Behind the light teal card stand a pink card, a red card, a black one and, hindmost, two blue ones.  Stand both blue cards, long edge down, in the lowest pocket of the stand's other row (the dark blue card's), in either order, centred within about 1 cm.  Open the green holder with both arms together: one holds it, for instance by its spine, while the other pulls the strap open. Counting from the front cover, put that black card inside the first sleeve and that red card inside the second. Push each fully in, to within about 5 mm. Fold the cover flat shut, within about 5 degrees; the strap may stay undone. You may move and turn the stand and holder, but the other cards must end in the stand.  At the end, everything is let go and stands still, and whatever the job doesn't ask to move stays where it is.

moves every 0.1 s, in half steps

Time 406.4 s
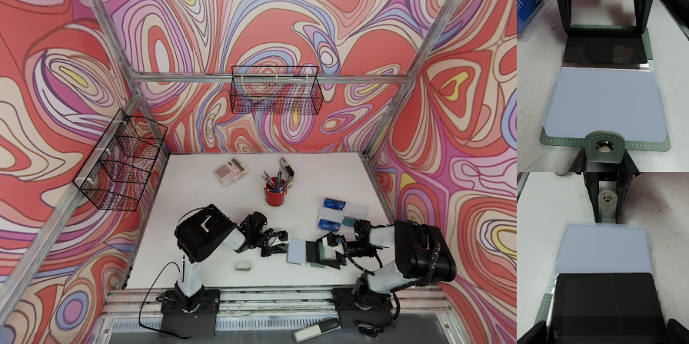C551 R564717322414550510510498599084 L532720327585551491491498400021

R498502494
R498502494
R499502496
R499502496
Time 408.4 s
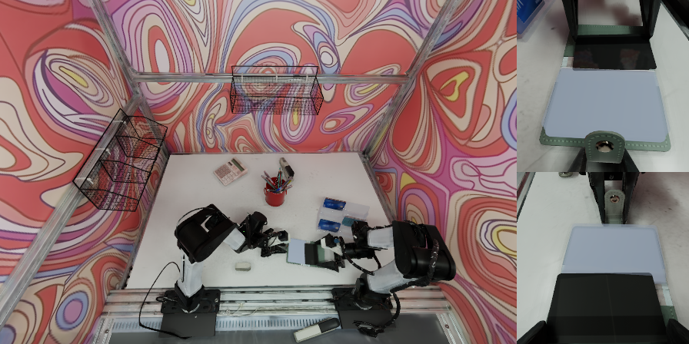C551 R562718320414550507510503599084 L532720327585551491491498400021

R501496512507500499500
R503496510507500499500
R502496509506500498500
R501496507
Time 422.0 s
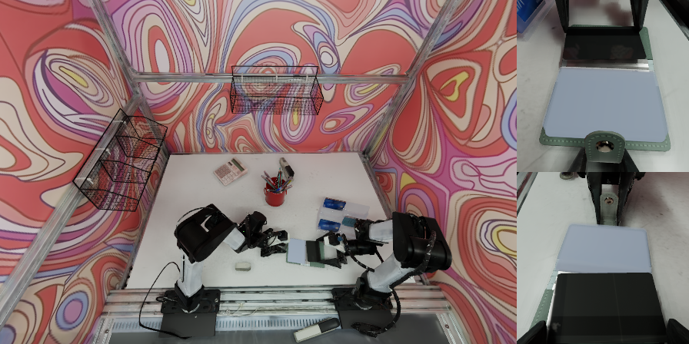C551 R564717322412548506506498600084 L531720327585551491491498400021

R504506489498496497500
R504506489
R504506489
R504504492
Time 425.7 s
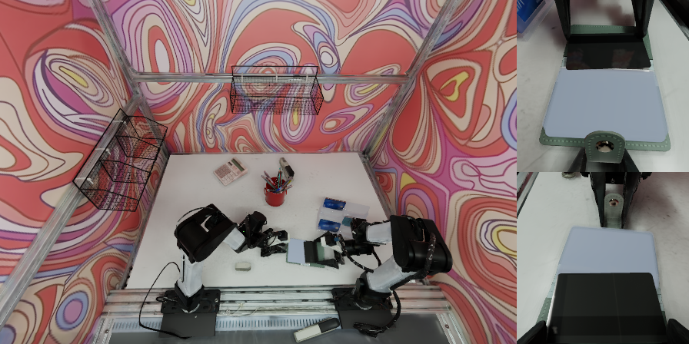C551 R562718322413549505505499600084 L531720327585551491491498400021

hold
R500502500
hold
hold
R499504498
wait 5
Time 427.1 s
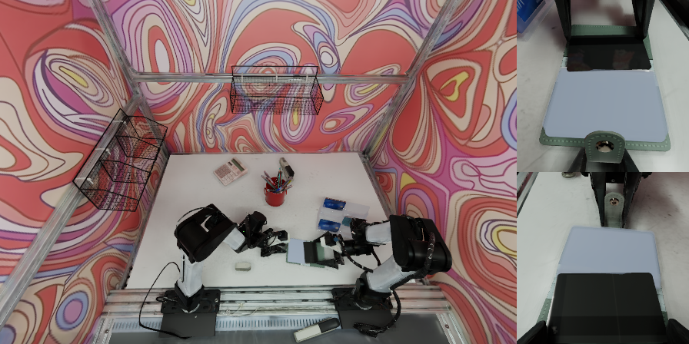C551 R562718322413549505505500600084 L531720327585551491491498400021

R497500502
hold
hold
hold
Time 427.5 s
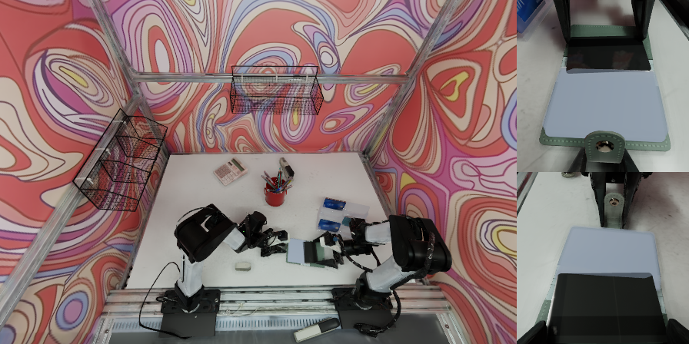C551 R561718322413549504505500600084 L531720327585551491491498400021

hold
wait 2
R497498500
hold
hold
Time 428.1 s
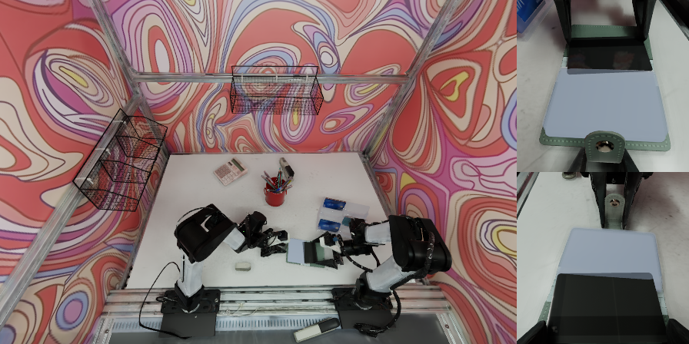C551 R561718322413549504505500600084 L531720327585551491491498400021

R498498501
R497498502
R497500502
R497500502
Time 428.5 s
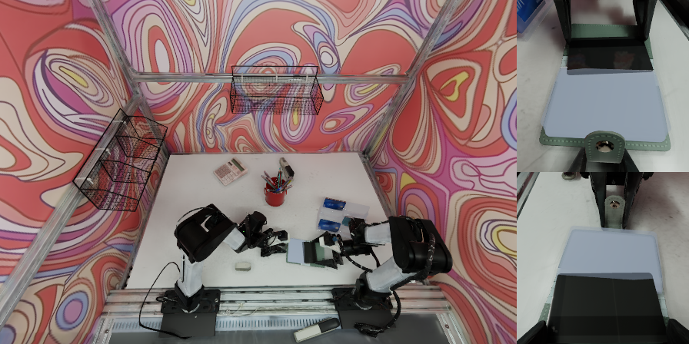C551 R560718322413549504505500600084 L531720327585551491491498400021

hold
hold
hold
hold
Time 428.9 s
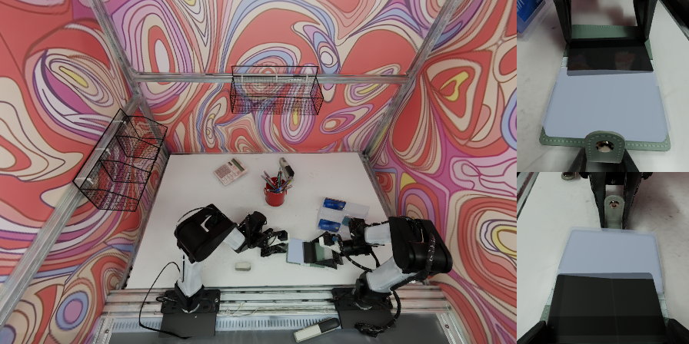C551 R560718322413549504506501600084 L531720327585551491491498400021

R501500502
hold
R504500502
R504500502
R504500502
R506500501
R506500501
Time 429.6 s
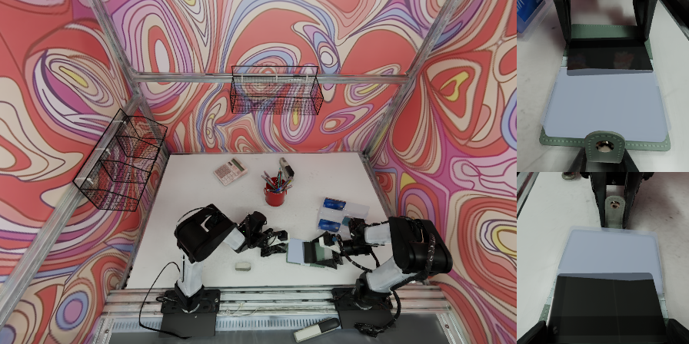C551 R560718322413549504505500600084 L531720327585551491491498400021

R504500499
R503500500500500503500
hold
hold
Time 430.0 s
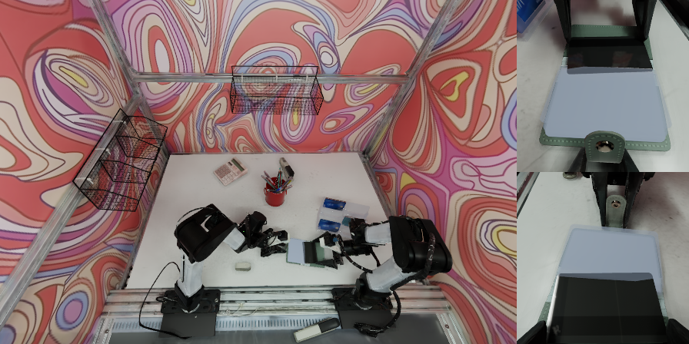C551 R561718322413549504504499600084 L531720327585551491491498400021

R498500501
hold
R496500501
R496500501
R496500501
R495500504
R495500504
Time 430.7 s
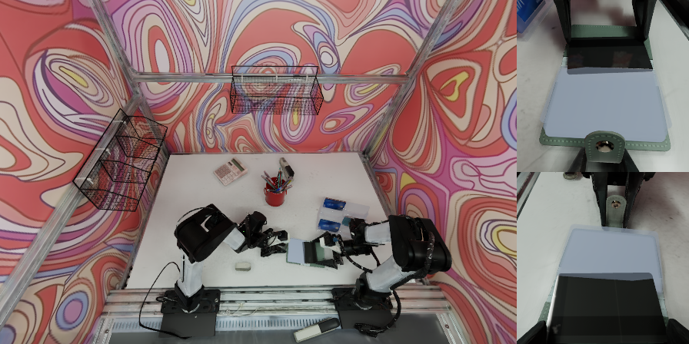C551 R561718322413549504504499600084 L531720327585551491491498400021

R495500504
R492500503
R492500503
R494498502
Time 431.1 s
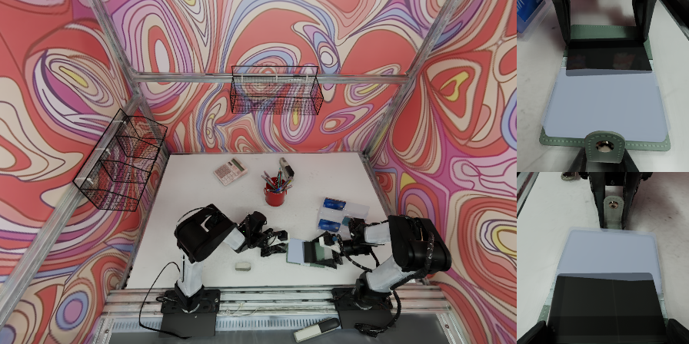C551 R560718322413548504505501600084 L531720327585551491491498400021

R494498502
R496498501
R496498501
hold
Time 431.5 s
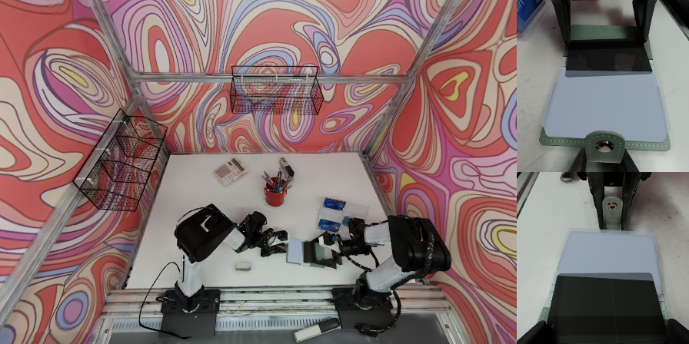C551 R560718322412548505506502600084 L531720327585551491491498400021

hold
hold
hold
hold
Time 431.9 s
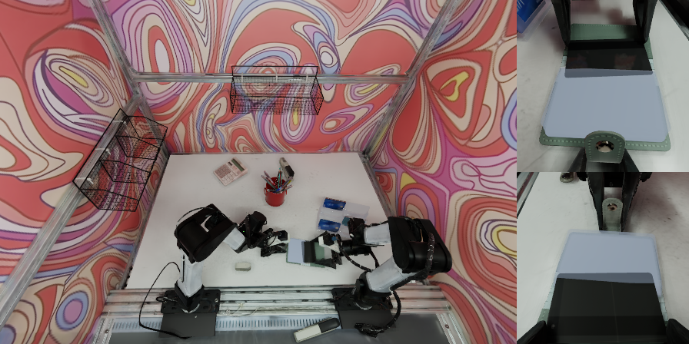C551 R560718322412548505506501600084 L531720327585551491491498400021

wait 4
R500500500503500500500
R498500501
hold
R498500501501502502500
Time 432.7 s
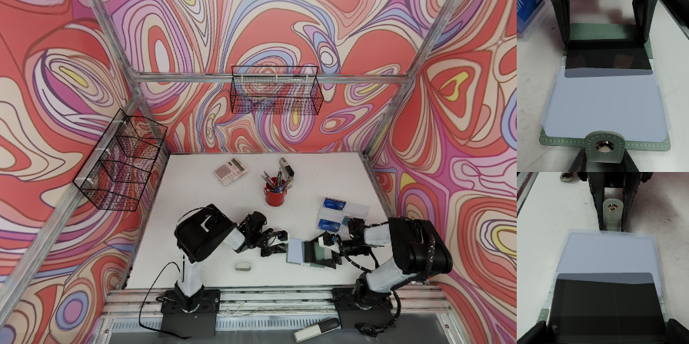C551 R559718322412548505506500600084 L531720327585551491491498400021

R497500502
R498500504
R498498504
R498498504
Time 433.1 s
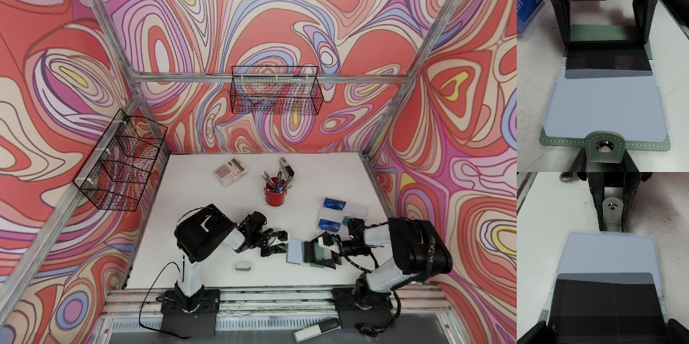C551 R559718322412548506506500600084 L531720327585551491490498400021

R496498505500502503500
R495498504
R495498504501504504500
R495498504
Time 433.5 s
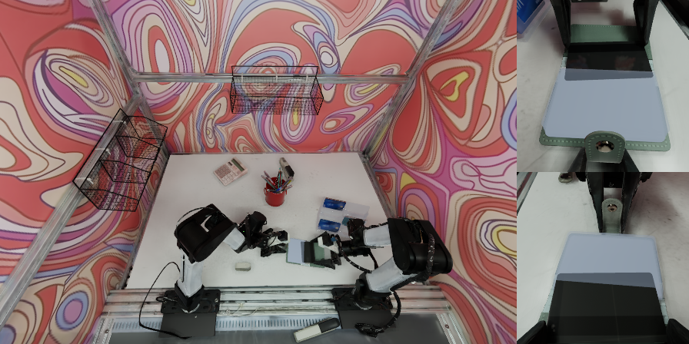C551 R559718322412547506507500600084 L531720327585551491490498400021

R495498504
R496498505
R496498505
R495498504501504502500
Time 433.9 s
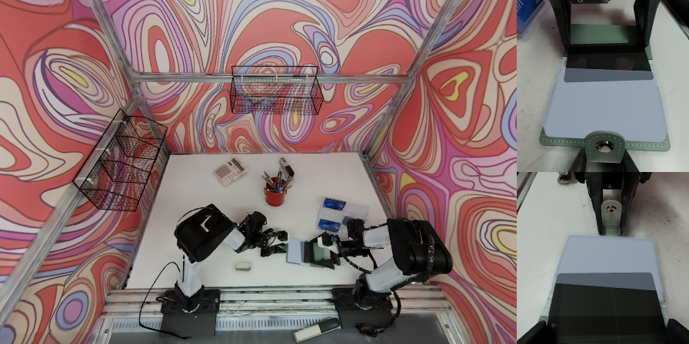C551 R558718322412547507508500600084 L531720327585551491490498400021

R495498504
R495498504
R496498505
R498498504
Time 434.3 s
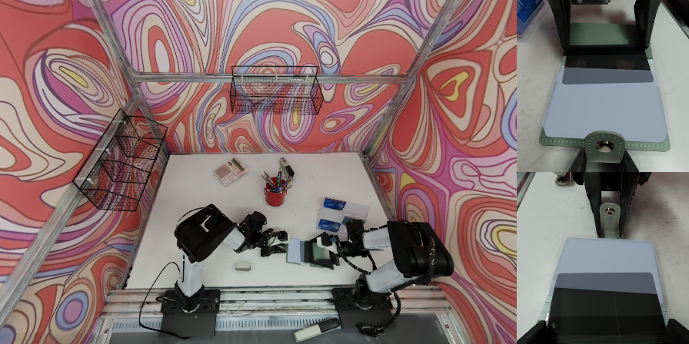C551 R558718322412547508509500600084 L531720327585551491490499400021

hold
hold
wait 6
R500502503500504500500
R498502501
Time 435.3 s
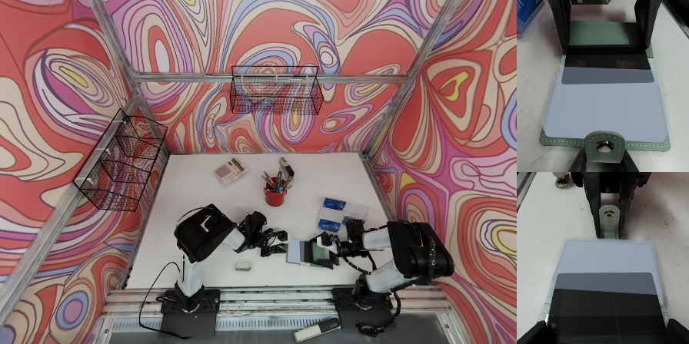C551 R557718322412546509510500600084 L531720327585551491490499400021

R496500501
R494500502500504500500
R494500502
R494502502500504497500
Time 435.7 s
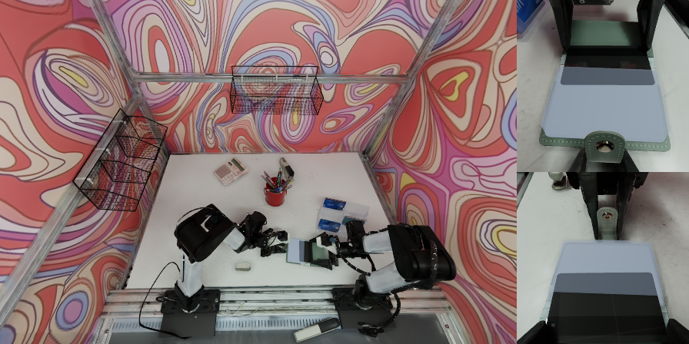C551 R557718322412545511512500599084 L531720327585551491490499400021

R493502501
R493504501
R493506501500502497500
R494508499
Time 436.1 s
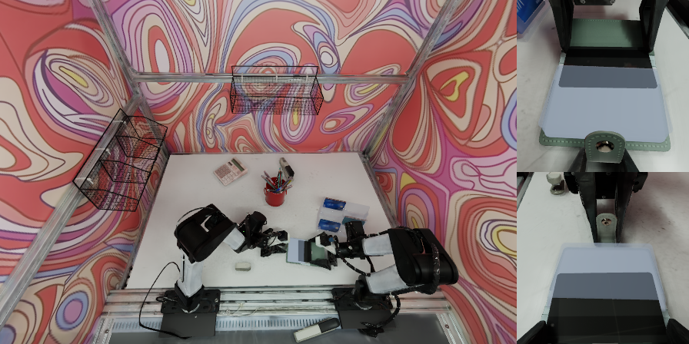C551 R555717322411545512513501599084 L531720327585551491490498400021

R494508499501504494500
R493508501501504494500
R493508501501504494500
R493510501498504494500
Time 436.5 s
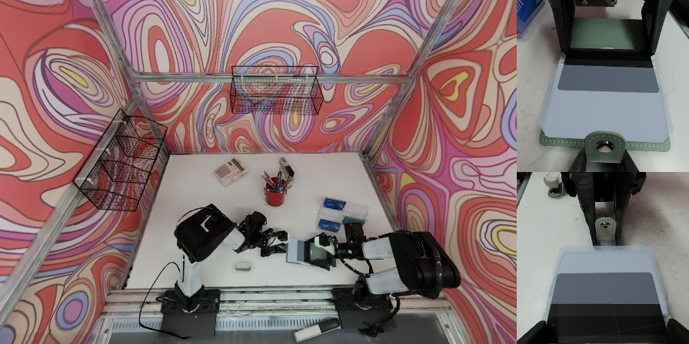C551 R554717322411544513515501599084 L531720327585551491490499400021

R493510501499502493500
R493510501499502493500
R491510502
R491510502
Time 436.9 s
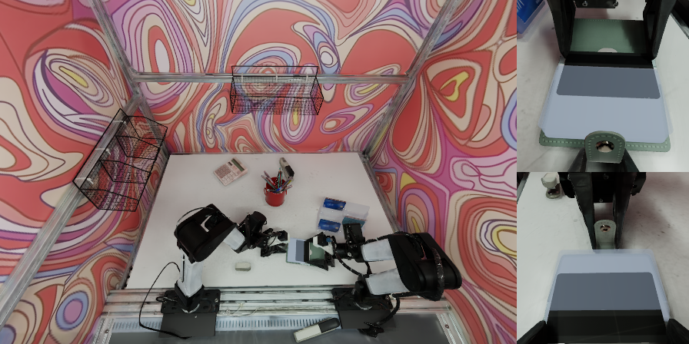C551 R553717322412545514516501599084 L531720327585551491490499400021

R491510502
R491510502
R500500500500500500500
R500500500
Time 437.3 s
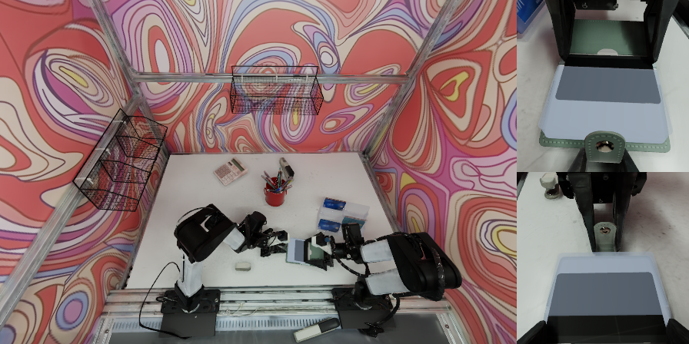C551 R552717322412545514516501599084 L531720327585551491490499400021

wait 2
R502502499
R502504499
R502506499
R500508497
R500508497500498500514
R500508497500498500506
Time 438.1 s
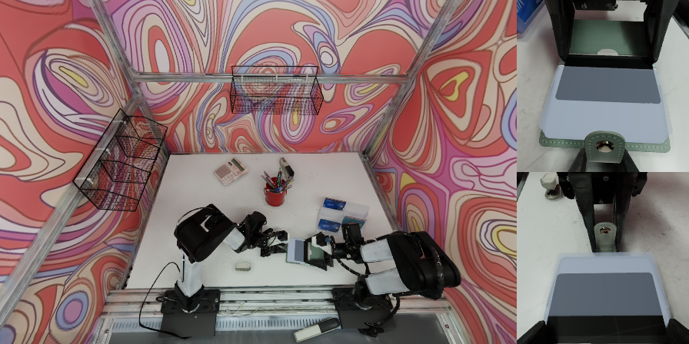C551 R552717322411544514516500599087 L531720327586551491490499400021

R500508497499500498505
R502510496
R503512498
R505512496495502496500
